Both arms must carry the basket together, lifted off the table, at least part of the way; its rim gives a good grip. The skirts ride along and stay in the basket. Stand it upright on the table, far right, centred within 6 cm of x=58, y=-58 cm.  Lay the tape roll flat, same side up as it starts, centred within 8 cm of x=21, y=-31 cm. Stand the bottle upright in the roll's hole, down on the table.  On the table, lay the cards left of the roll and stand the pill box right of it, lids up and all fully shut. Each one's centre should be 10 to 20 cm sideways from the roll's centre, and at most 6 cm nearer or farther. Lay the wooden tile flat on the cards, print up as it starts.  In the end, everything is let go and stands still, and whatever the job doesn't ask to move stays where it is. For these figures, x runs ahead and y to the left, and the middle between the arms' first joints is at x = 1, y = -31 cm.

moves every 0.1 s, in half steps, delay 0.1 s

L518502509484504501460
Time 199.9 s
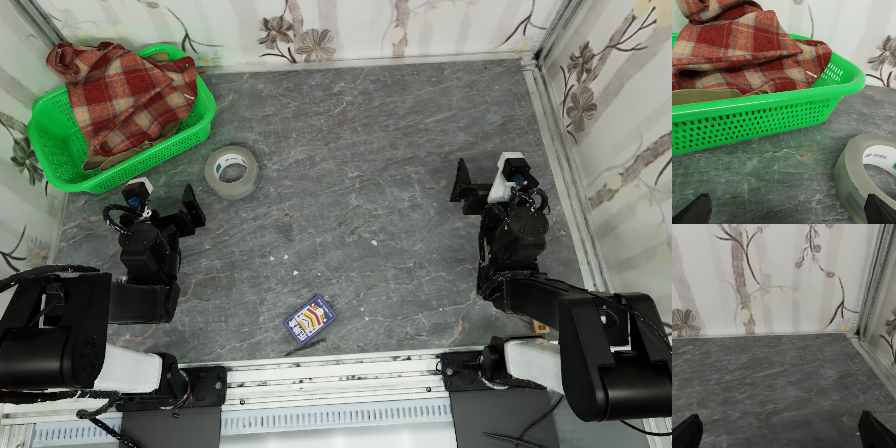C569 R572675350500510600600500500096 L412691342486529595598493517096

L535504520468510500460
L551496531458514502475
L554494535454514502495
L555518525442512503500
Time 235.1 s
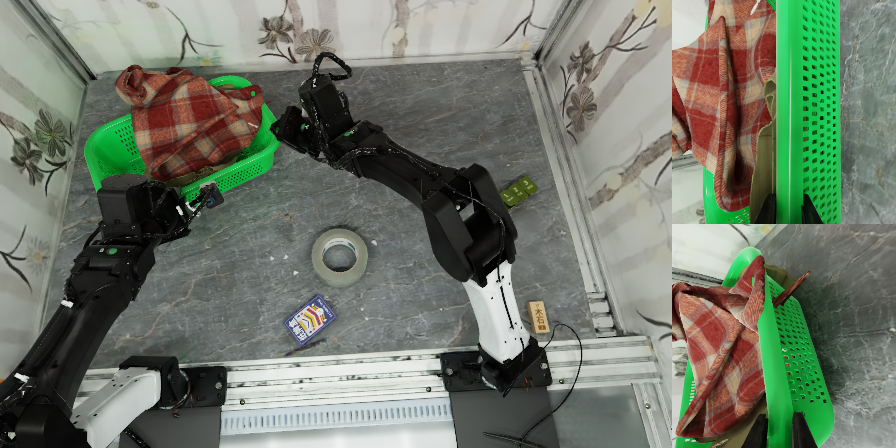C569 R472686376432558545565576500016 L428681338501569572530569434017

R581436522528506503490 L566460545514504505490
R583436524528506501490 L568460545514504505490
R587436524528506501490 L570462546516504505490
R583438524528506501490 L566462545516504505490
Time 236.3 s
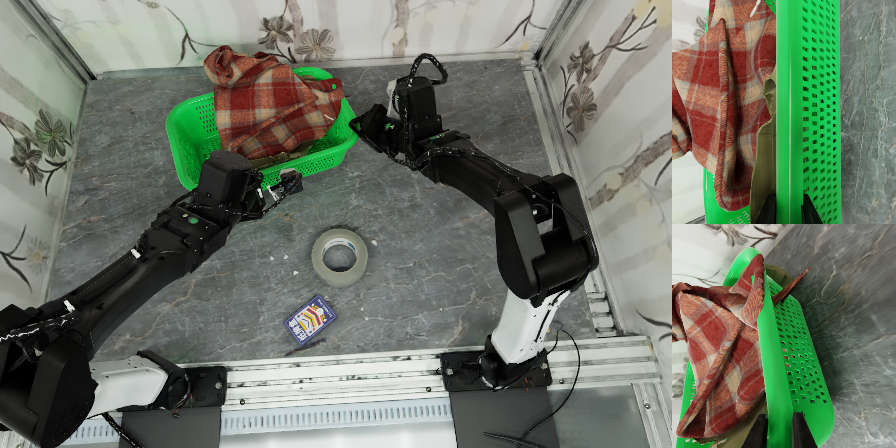C569 R511686378439558554564576490016 L463681346511569571520569430016

R585442522528504495490 L574466546516502503490
R587444520528504495490 L576466546516502503490
R589444518528504495490 L578466544516504503490
R585446518526504495490 L572466542516504503490
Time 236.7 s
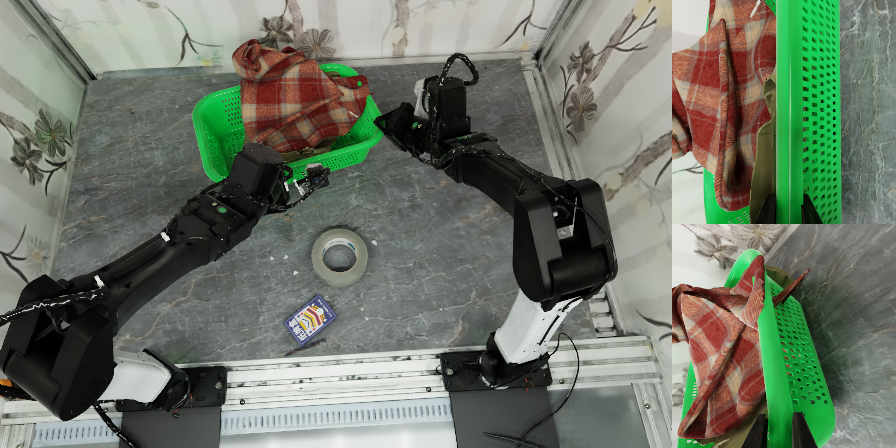C569 R525686379442557558563576488016 L475681350515569571517569430016

R585448516526504493490 L574466542516504503490
R587448516526504493490 L576468542516504503490
R585450514526502493490 L574468540514504505490
R587452514524502491490 L578468540514504505490
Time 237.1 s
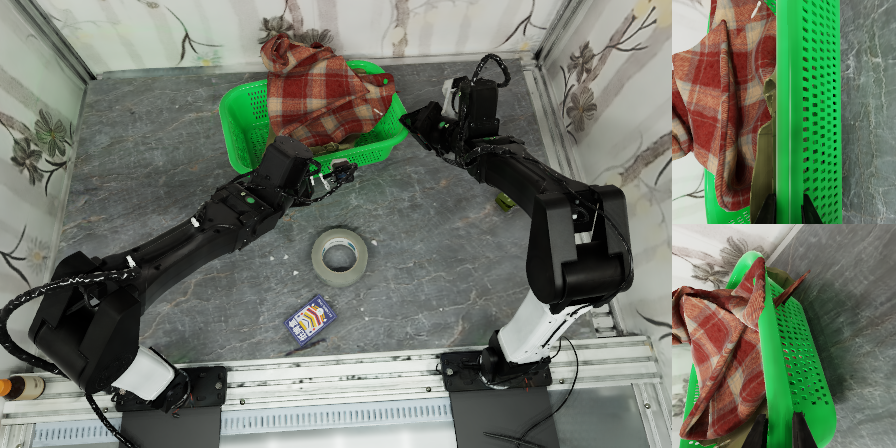C569 R538686380445557561562577485016 L487681353519568571515569429016

R587454512524502491490 L578470540514504505490
R582454510524500491490 L572472538514502505490
R586456508525500489490 L576472536514504505490
R586458508523500489490 L576474536514504505490
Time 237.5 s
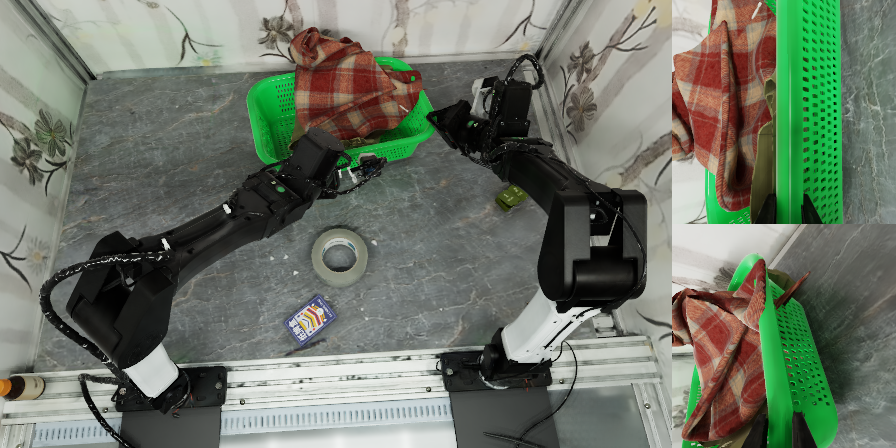C569 R552686382448556565561577482016 L500681357522568570512570429016

R580460506523500489490 L572474536514504505490
R582462506523500489490 L574474536514504505490
R586462506521500487490 L576474536514504505490
R580464508521498487490 L570476534514502505490
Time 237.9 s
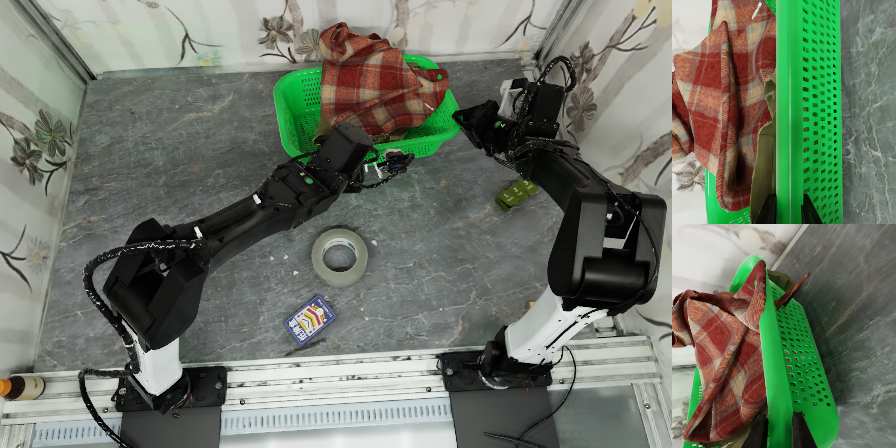C569 R568686382452555568559578479016 L514682360526568569508570429016

R580466508519498487490 L572476536514502505490
R583466512519498487490 L572476538514502505490
R575468514519496487490 L566476537514500505490
R575474516519496487490 L568482537514500505490
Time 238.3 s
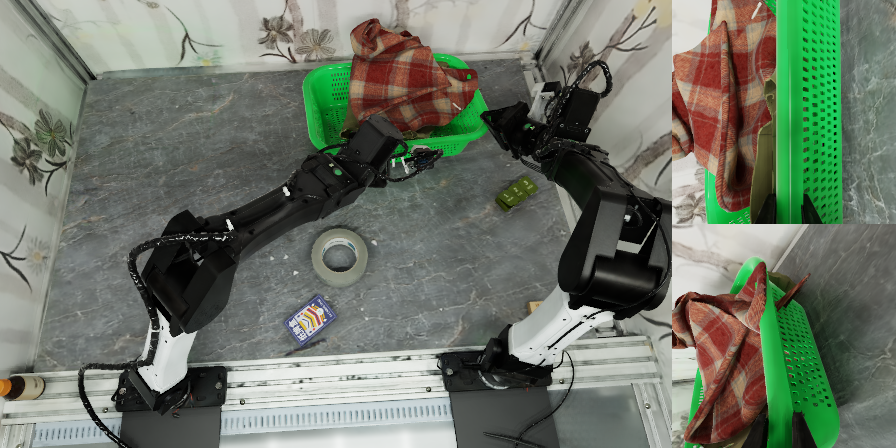C569 R581686382457555571558577476016 L526682362531567567505569428016

R575478516517494489490 L568484537514502507490
R565480513517494489490 L558484535514500507490
R557494513515492487490 L550496533514498507490
R544504510515490489490 L537504528514496507490
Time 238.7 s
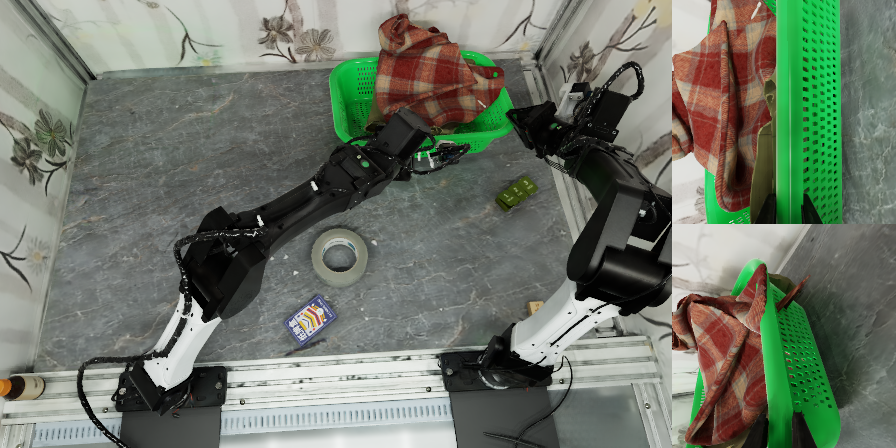C569 R593686383461554574557578474016 L538683366534567566503570428016

R537510512513488489490 L533510528514496507490
R528510509511488489490 L523512523512496507490
R518518505509488488490 L513516521510496506490
R510522502507488488490 L505520516508496506490
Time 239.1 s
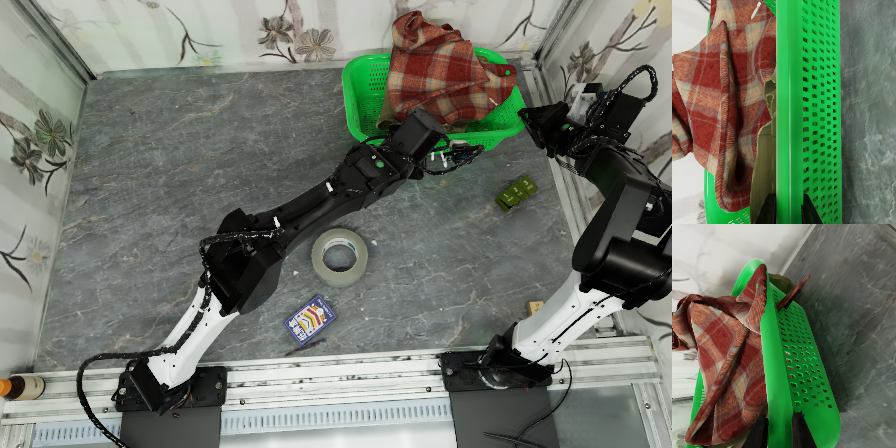C569 R599687384461552576557579476016 L544684368534565568502572430016

R506528500507488488490 L503524516508496506490
R506532500507488488490 L503528514506496506490
R506532498505488488490 L501530514506496506490
R504536496503490488490 L499532512504496506490
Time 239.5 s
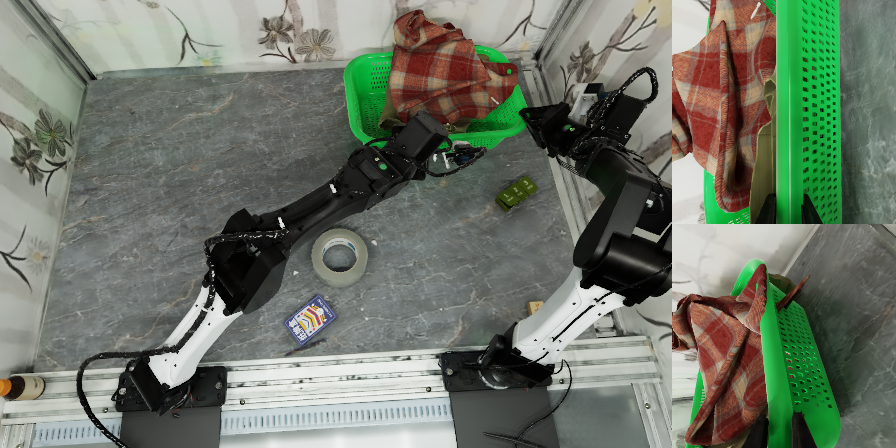C569 R601688386460550577557579478016 L545686368534564569502573432016

R502540494501490488490 L497536512504496508490
R502544492501490488490 L497540512502496508490
R500542492501490486490 L496538510502496508490
R501542490499490486490 L496536510502496508490
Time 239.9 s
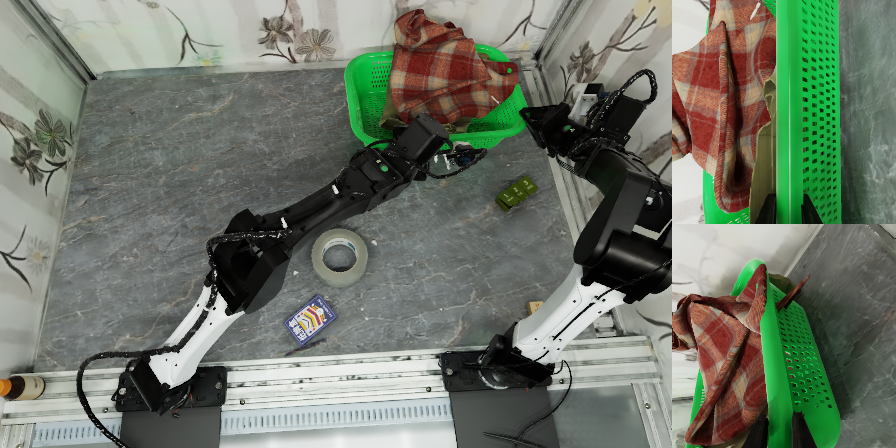C569 R601689386460548578557580480016 L545686369534563570503574433016

R499540488499492488490 L494534508500498508490
R499540488497492488490 L494534508500498508490
R499540488497492486490 L494534508500498508490
R499540488497492488490 L494534508500498508490
R499538488497492488490 L494532506500498508490
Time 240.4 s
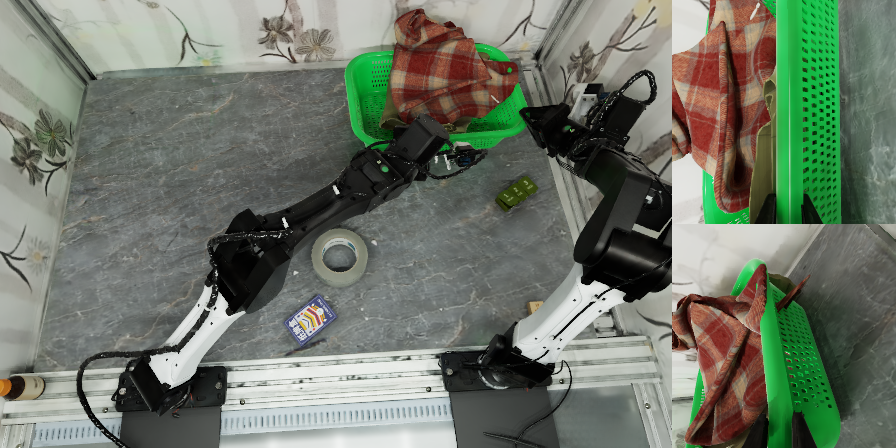C569 R601689387460548578557580480016 L546687369534562571503574433016

R497536486497492488490 L492528506500498506490
R495534484495492488490 L490526503498498506490
R495532484495492488490 L490524501498498506490
R495530484495492488490 L490522501498498506490
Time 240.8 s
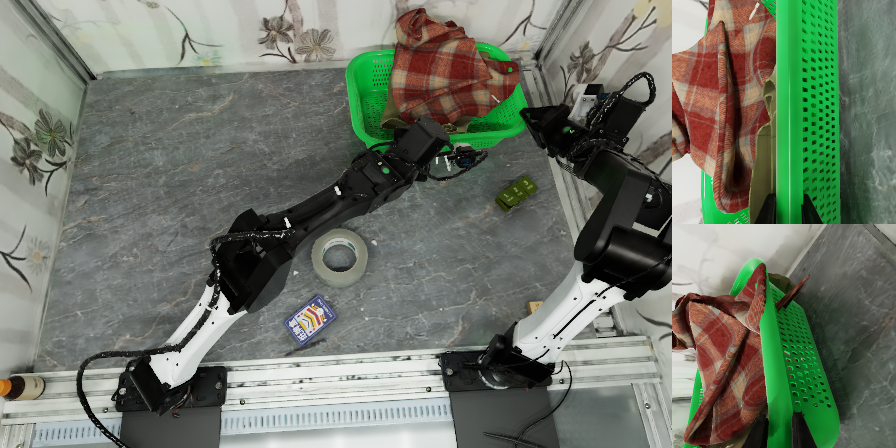C569 R602690387460547579558580482016 L546688369534562571502575434016

R493530484495492490490 L490522501498498506490
R493530484495492490530 L490522501498498506531
R495530484495492490530 L490520501498498506531
R495526486494494492524 L488518503498496506524
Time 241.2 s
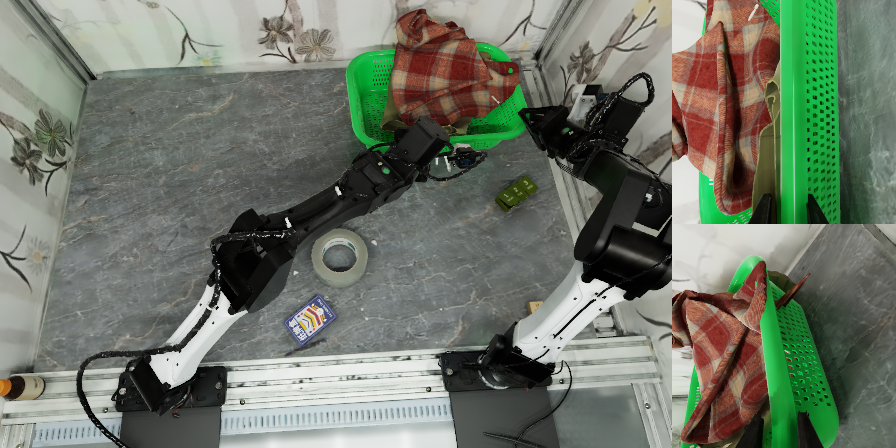C569 R600694385459551576561577482044 L547690369535563569501574432046

R506496500 L484504505502494506500
R511470511506504496500 L484498505502494506500
R513468513508504498500 L484500505502494506500
R526440499510508504500 L479472483502496502500
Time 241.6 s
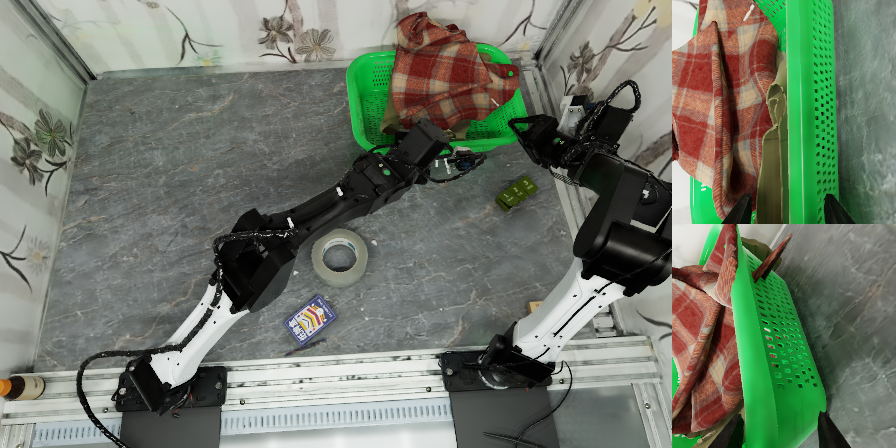C569 R599698383458553573562576481045 L547691369535563570501574433046

R539414486513512511500 L476446459502500498500
R538414464510512508500 L465438436500500498500
R531424445504510504500 L466410428502498492500
R507462438484508501524 L468408424499492486540
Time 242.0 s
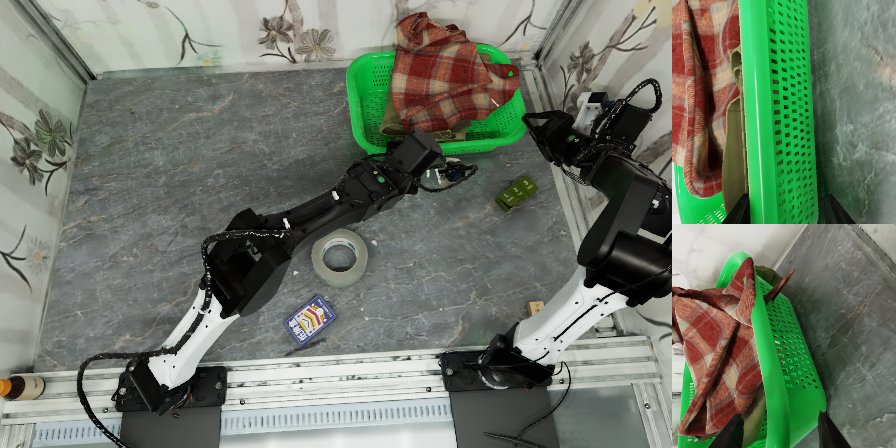C569 R605690381462551578561577480045 L541694363530567568498571430046

R489496441468508496524 L464432422491486486540
R487516445456512492512 L456464424483480489521
R489522447453516488500 L446488423476476495500
R488516451453518484500 L438502419472476499500
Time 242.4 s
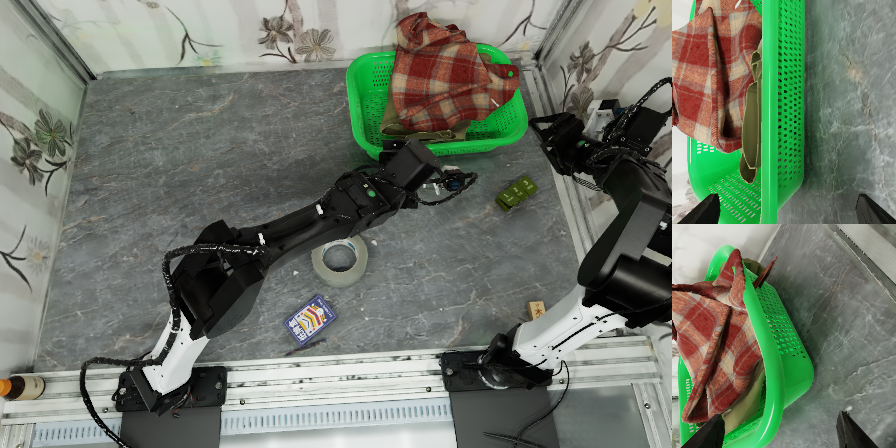C569 R605690371468565569561570463068 L536686351530569566506568427085

R494506454455518482500 L432502414470474500500
R500502454455520480500 L432500412470474498500
R502502454455520480500 L430498412470474498500
R501506450453522480500 L428500412470474500500
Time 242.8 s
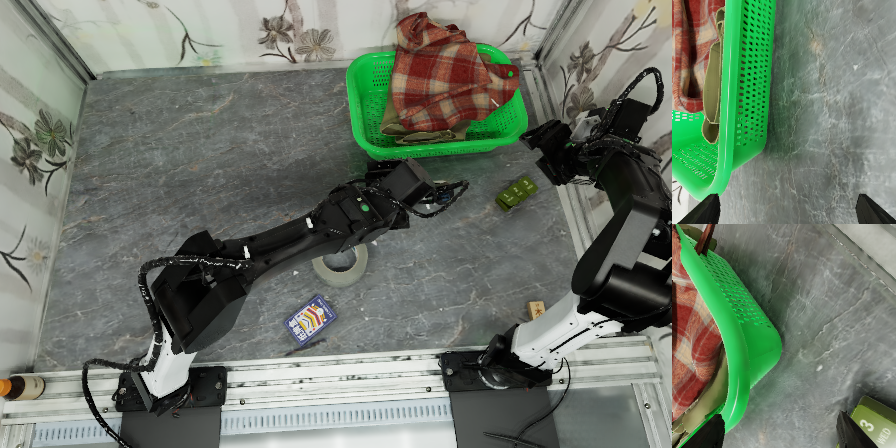C569 R603694365479582554565553445068 L529688340524577559515557419085

R499506448453524482500 L428504410468474500500
R501506448453524482500 L429508408468476502500
R503506446453526482500 L429512404466476502500
R503510446451526480500 L429512402466476502500
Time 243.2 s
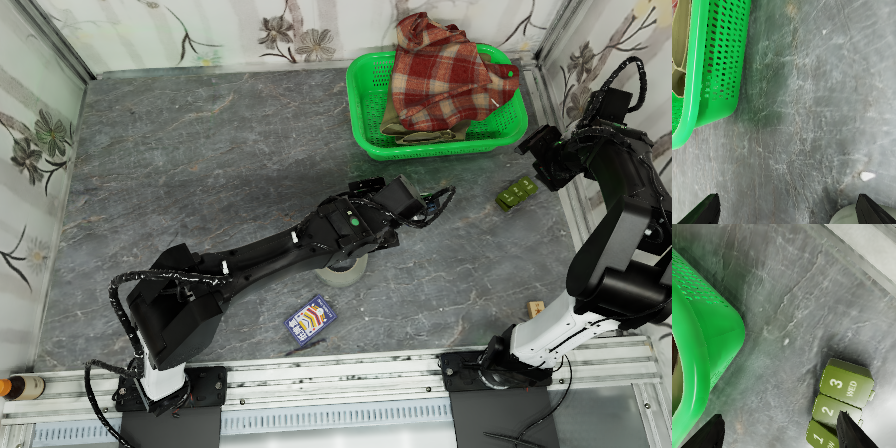C569 R602695359490592538565535433068 L521689331518583552523548415085

R499518442449526481500 L429512402464476502500
R499526442445526481500 L427512402464476502500
R501528442443528481500 L425514402464476502500
R504520454459522486500 L423516400464478504500
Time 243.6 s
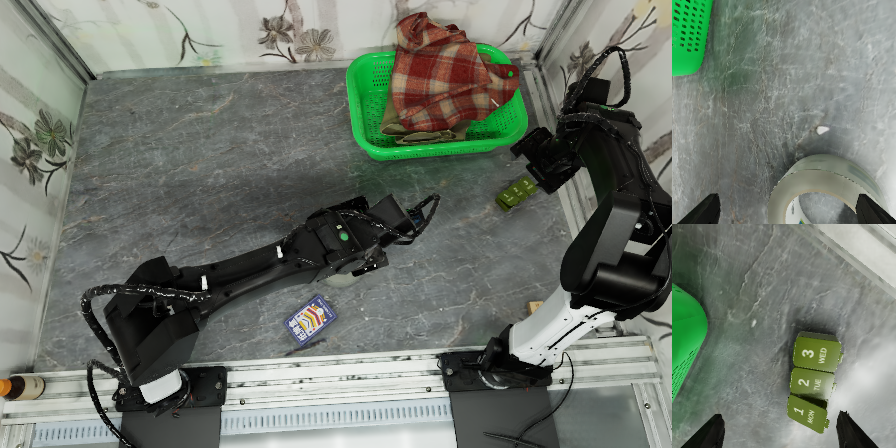C569 R600696354501598518563513423068 L514691320514590542533536413085

R506512462472518491500 L425516398464478504500
R507506470484514495500 L425514398464478504500
R507502480488510497500 L425516398464476506500
R507502486492510498500 L423516398464476506500
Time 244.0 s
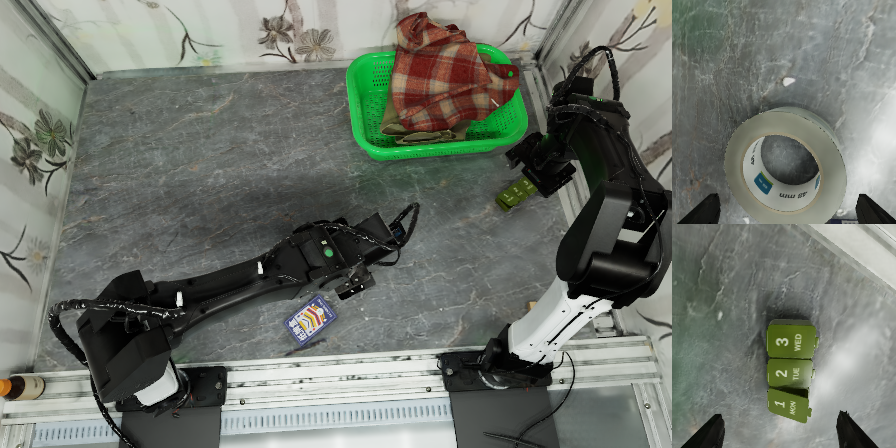C569 R600698350506600506559501419068 L506693308511595530542523412085

R505502488492508498500 L423516398464476506500
R504502492494506500500 L436512421470482506500
R504502496 L440510427472484507500
R502504498 L443512431474486509500
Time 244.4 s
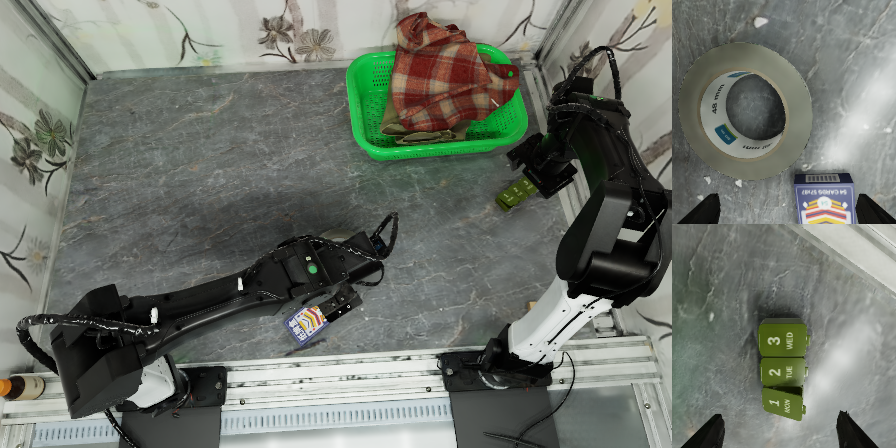C569 R601697349507600504557499418068 L499695298510598519551512415085

L439514429474486509500
L447510437477490511500
L451508445480490509500
L452506450482492509500
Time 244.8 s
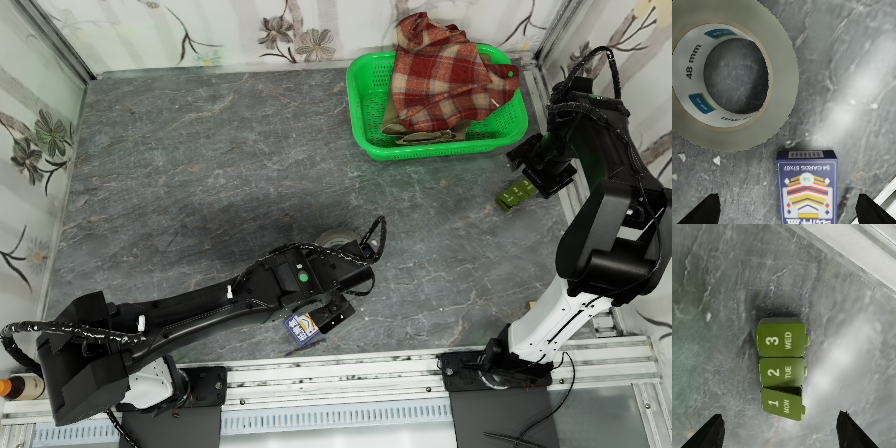C569 R601698349507600503556498417068 L495696292510599512556505417085

L450508449481492511500
L454506454483494511500
L456506456484494509500
L454508456483494511500
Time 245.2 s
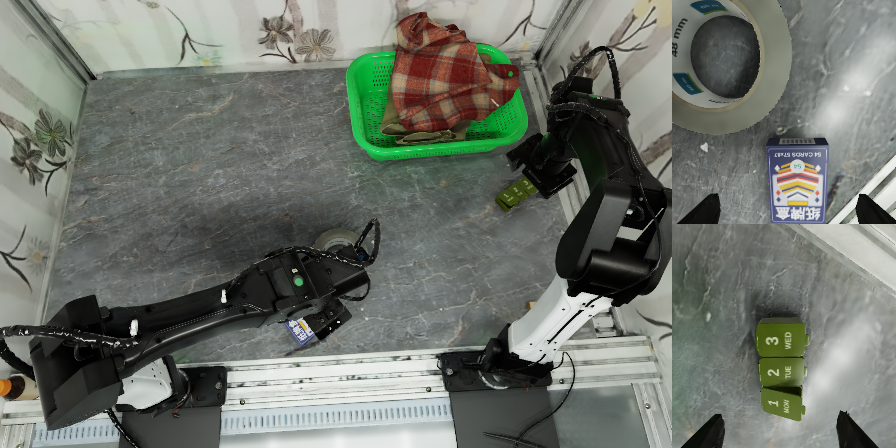C569 R601698349507600503556498417068 L493697289510599508559501419085

L452508456483494511500
L456506460485496511500
L460506464487498511500
L462504468487498511500
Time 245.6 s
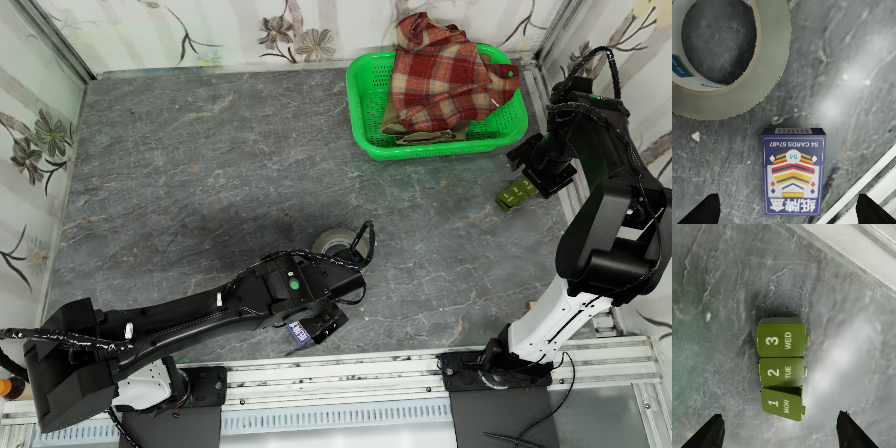C569 R601698349507600503556498417068 L491697286510599506561499421085

L463504470489500511500
L463504472489500511500
L463504472489500511500
L467502476492500510500
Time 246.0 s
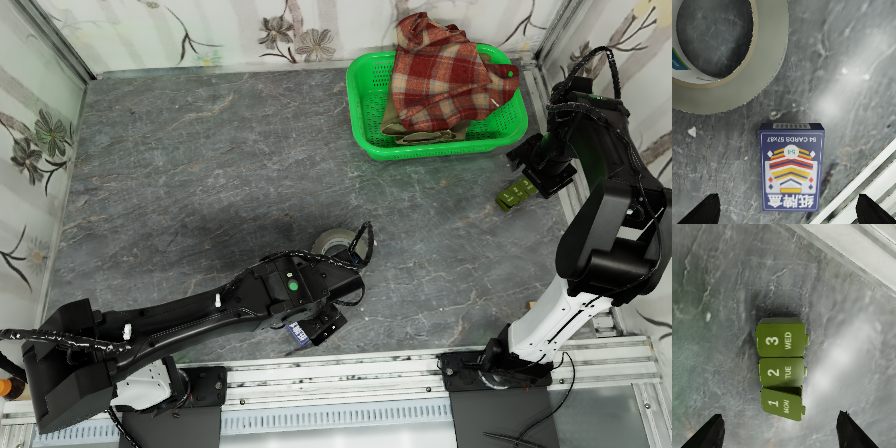C569 R601698349507600503556498417068 L490698285508600504561498421085

L477502483494500508500
L487502489496500506500
L494502496
hold
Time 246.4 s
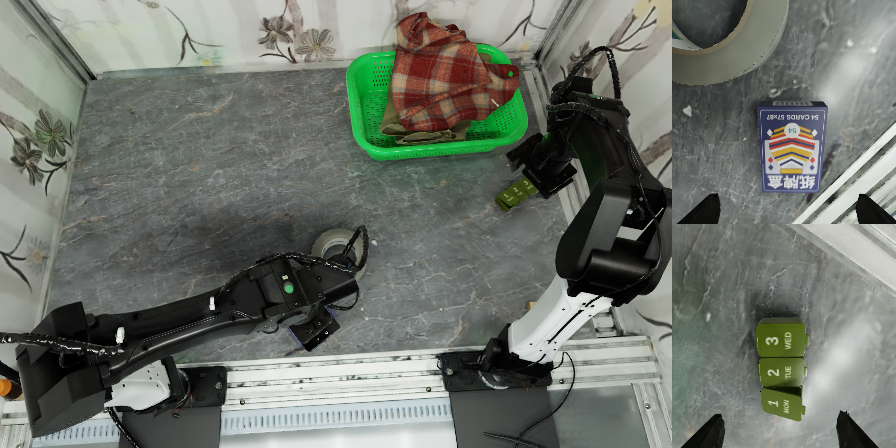C569 R601698349507600503556498417068 L487698283505600501561498421085

hold
hold
hold
R511524511500498500500 L506526498
R525546521500496500500 L508552492502502498500
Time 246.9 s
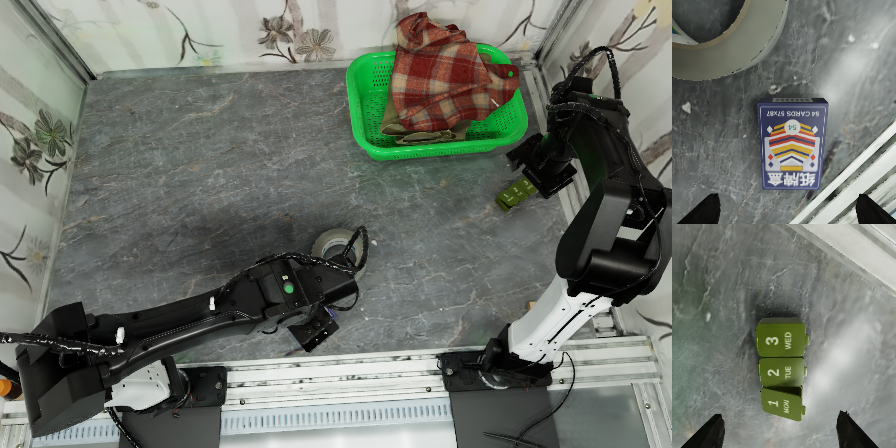C569 R601698349507600502557498418068 L487698282505600501561497421085

R525570521 L508576492
R523578521 L510584499
R511564517508498498500 L518572509
R506556508506498498500 L521556511504498494500
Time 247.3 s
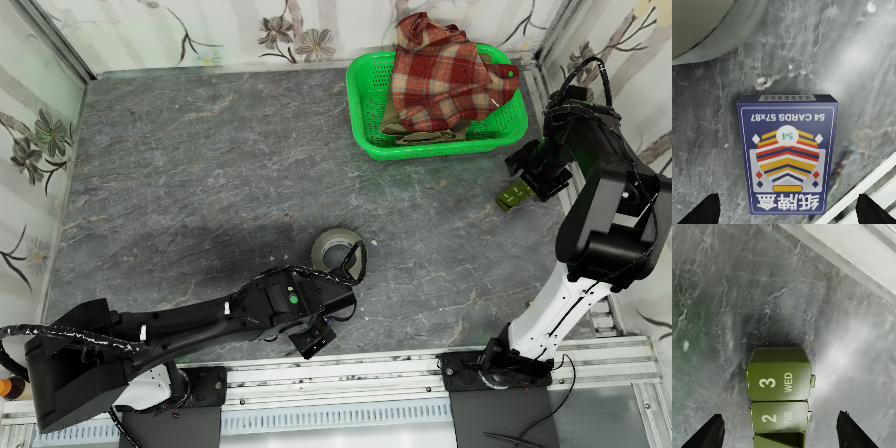C569 R603708351506600500557496418068 L485708280503600499560498420085

R504534506506498498500 L521534511504498492500
R504520506 L516520509504500494500
R502510504 L512510509
R502508500 L506510506
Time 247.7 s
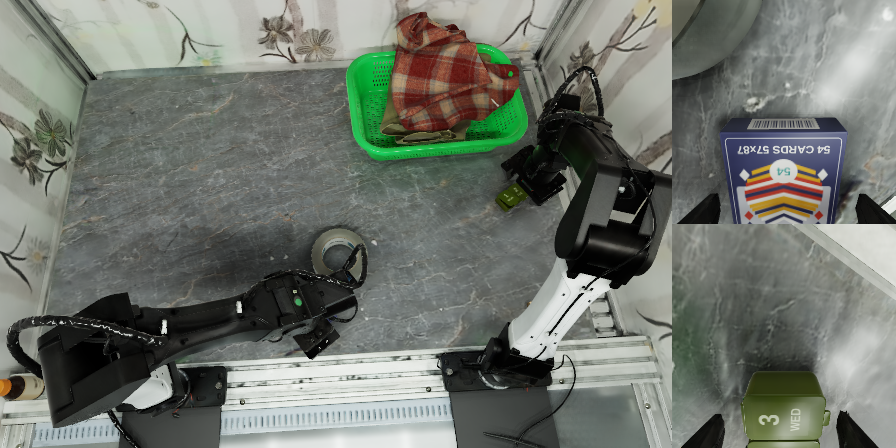C569 R604713352507600502558498419068 L487712280505600500561497420085

R500508496 L504510504
R500508496 L502510504
R500506496500500500460 L500508504500500502460
R500504498500500500460 L498506502500500502460
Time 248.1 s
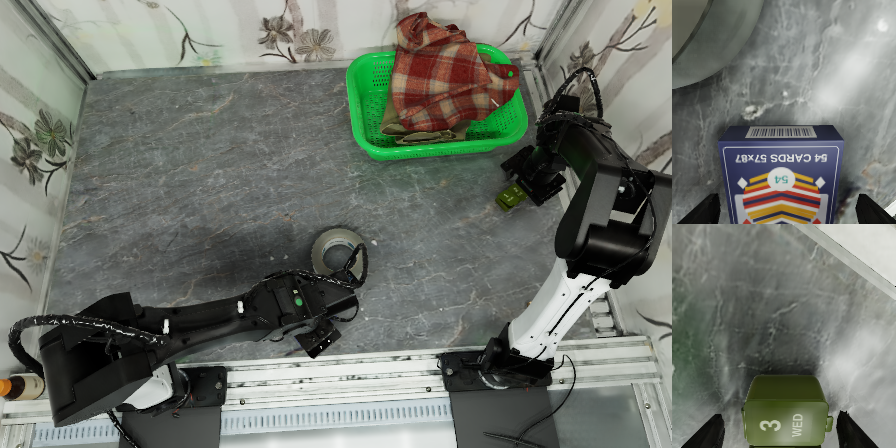C569 R604714352507600503558498419059 L488713281506600501561497420076

R500502498500502500460 L498504502500500502460
R500502498500502500460 L500502500500500500460
R500502498500502500460 L500502500500500500460
R500502498500502500460 L500502500500500500460
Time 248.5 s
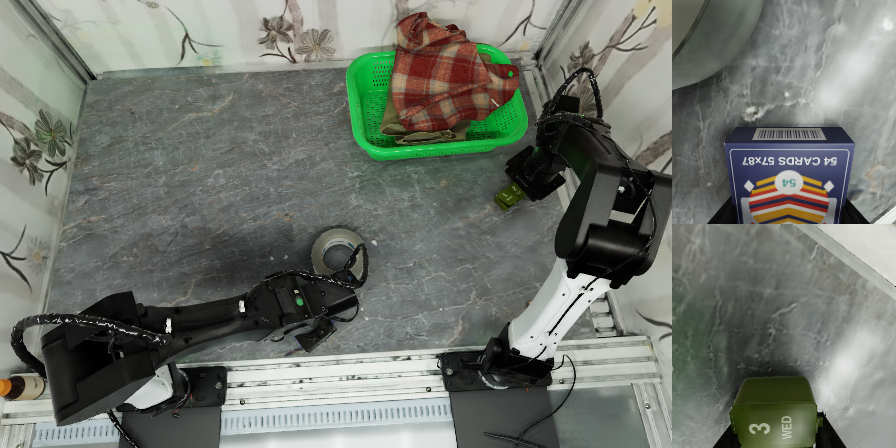C569 R604714352507600503558498419041 L488713281506600501560497420059

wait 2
R500480498 L500480500
R500456498 L500458500
R500434496 L500436500
R502412500 L502414502
R504416506 L508420504
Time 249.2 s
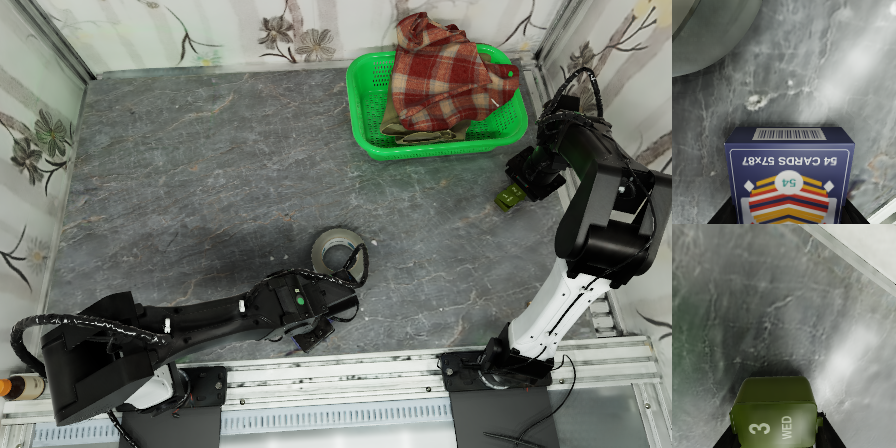C569 R604712351507600501558497419041 L487712280503600500561498421059

R504430508506500498490 L508436504502500492490
R502448504 L504456500
R502460502 L504466500
R502460506506500498490 L508466502502500494490
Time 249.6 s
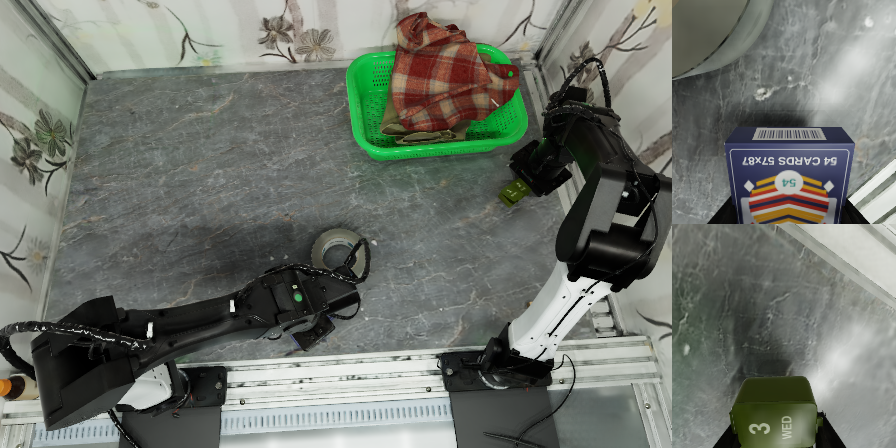C569 R604708351506600500558497419041 L487707281503600500561498421059

R503460510508500498490 L510466504502500492490
R503464510508500498490 L512468505502500492490
R502472508506500498490 L510476502502500494490
R500488504 L506490500
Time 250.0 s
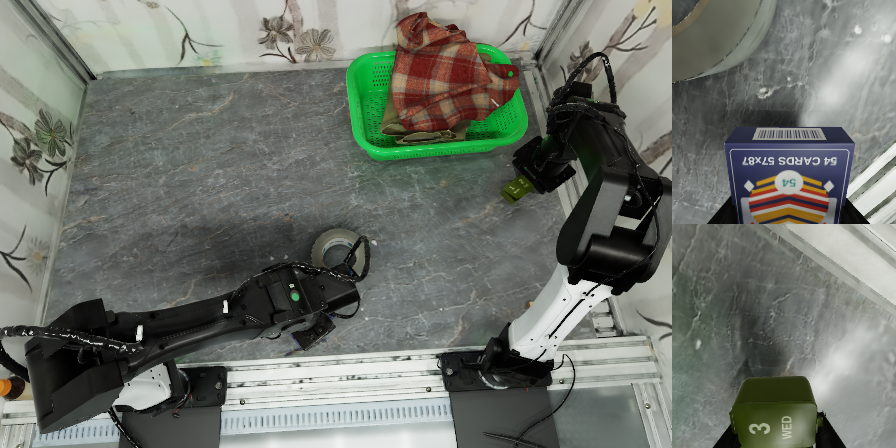C569 R604704352507600503558498419041 L487703281505600501561498421059

hold
R498504500
R500504500
R500504502
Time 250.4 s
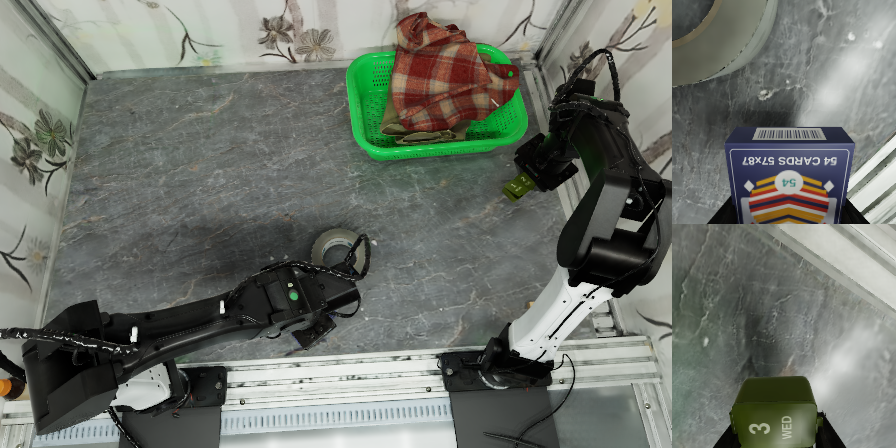C569 R604702352507600503558498419041 L488702281505600501561497421059

R500504502
R500504502
R500504500
R500504500
hold
R498504500
R498504500
R498504500
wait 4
R477502487500490500490 L483502521500514500490
R453502474500478500490 L466502544500528500490
R430502458500468500490 L449502562500540500490
R420494456502462500490 L439502567502546502490
R422486464506460498490 L439504559502554502490
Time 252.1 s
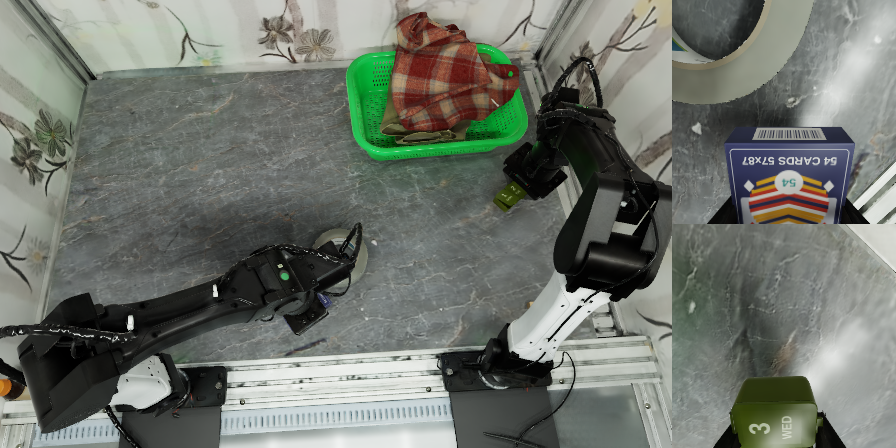C569 R597704347506600500566496425041 L484702289506600501553497416059

R426488466508460500490 L441502553500558500490
R426494462506460500490 L441502553500560500490
R424498458504462500490 L441502553500560500490
R424498460506462500490 L445504553500562500490
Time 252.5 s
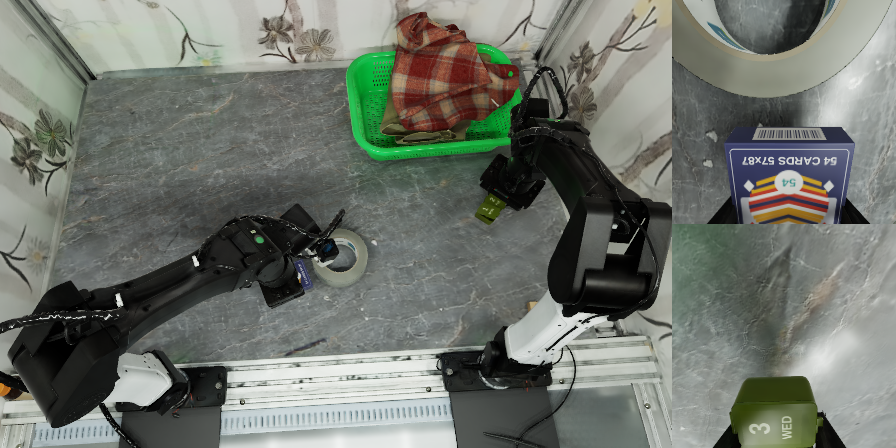C569 R585703341506600502580496440041 L475703300505600500534498406059

R424498460506462500490 L449508554498562500490
R426498460506462502490 L462528544498550500490
R426498460504462502490 L474546535498538500490
R424500458504462502490 L491554518498526498490
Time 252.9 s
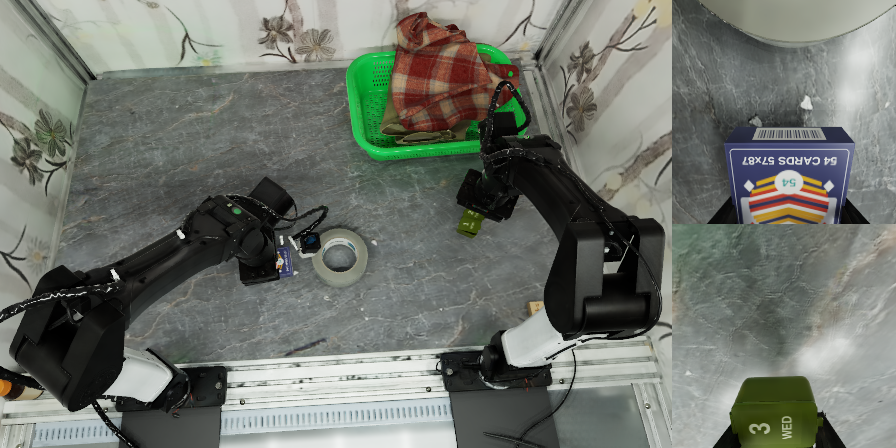C569 R572703335506600504591497458041 L466705308503600498512498401059

R424500456504462502490 L500558506498516496490
R426500454504464502490 L500542496498510496490
R426500456502464502490 L500526492498506498490
R426502456502464502490 L500512494
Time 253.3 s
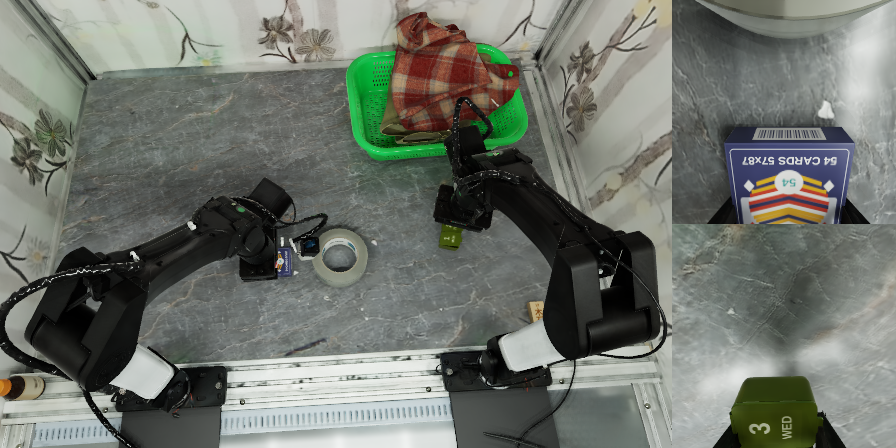C569 R559703329504600505597497477041 L466712310503600499504498400059

R428504454502464502490 L498510492
R430506450502464502490 L495510490
R430508452502466502490 L493510488494502500490
R442528463502474502490 L495510488494502500490
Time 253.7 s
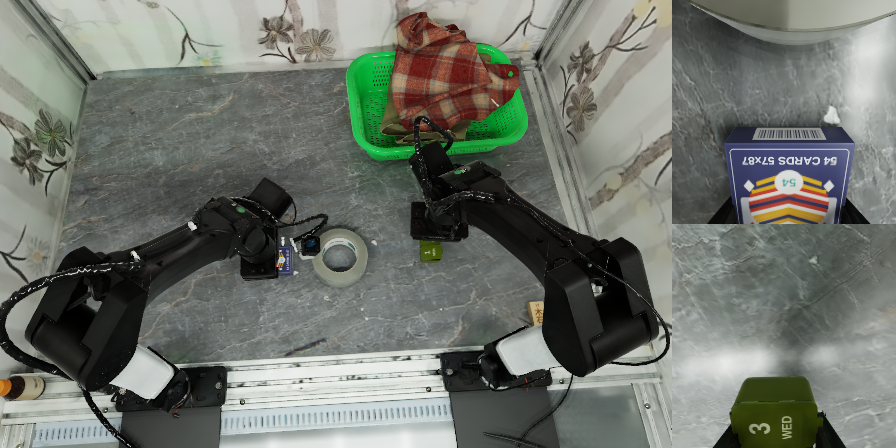C569 R547703322503600506600497498041 L466712311504600500503500400059

R455550470502484502490 L497508490
R479562483 L496504494
R490568492 L498502496
R496548498
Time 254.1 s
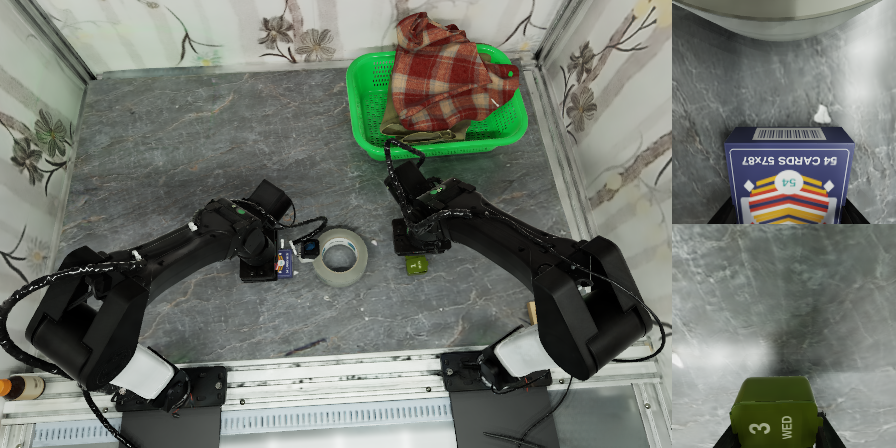C569 R540709318503600506600497508041 L466713310505600498502498400059

R496528500
R496514500
R498512496
R500512492
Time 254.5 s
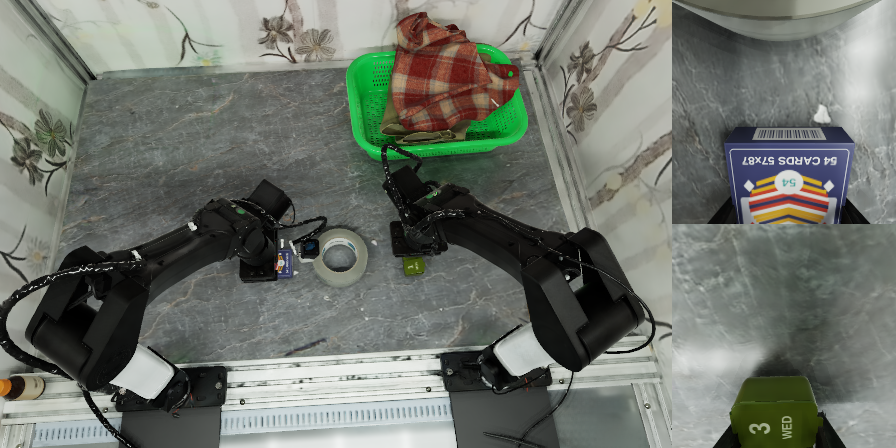C569 R539712319502600507600498508041 L466713310505600498502498400059

R502510492
R502506494498502500523
R500502498500502502523
R500502498500500500521
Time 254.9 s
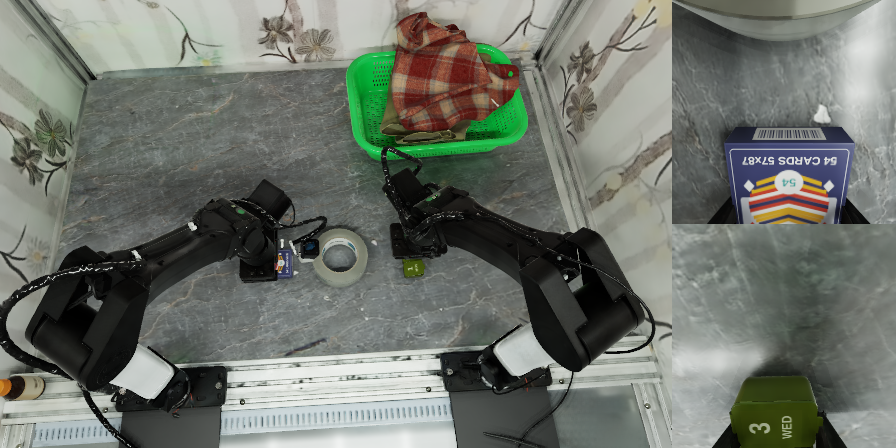C569 R540714318502600507600498507052 L466713310505600498502498400059

hold
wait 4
R500480500
R500460500
R500444500
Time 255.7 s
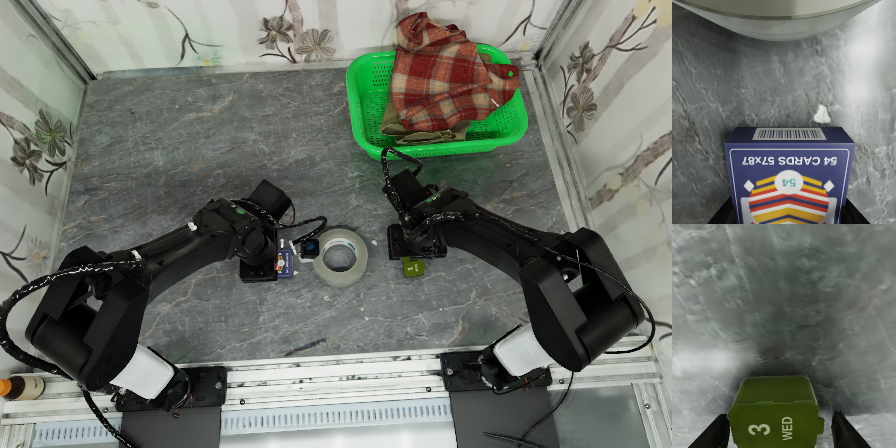C569 R540714318502600507600498507062 L466713310505600498502498400059

R498432504
R498434506
R500454502
R502462500
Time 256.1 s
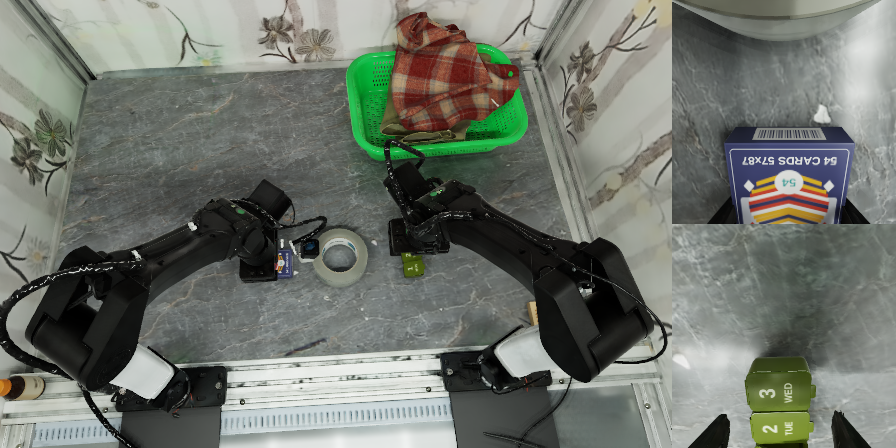C569 R539707318501600508600498507062 L466713310505600498502498400059

R502464500
R498460504
R496456508
R498458506
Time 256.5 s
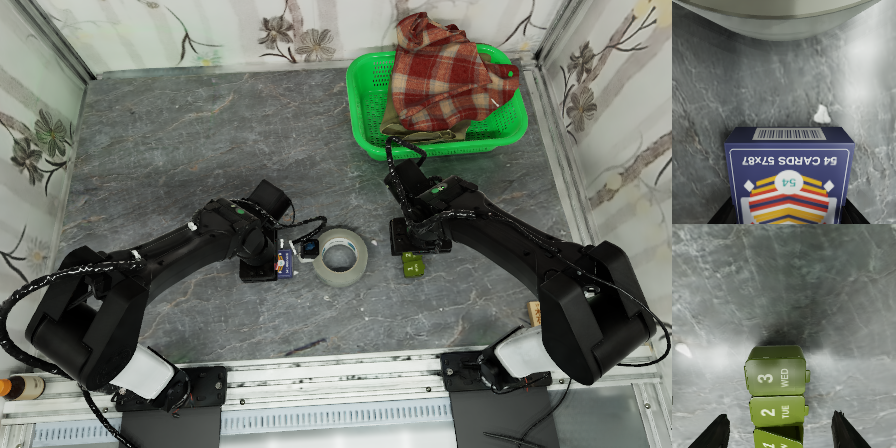C569 R540705317502600506600497507062 L466713310505600498502498400059

R498458506
R498464506
R498468506
R498474506
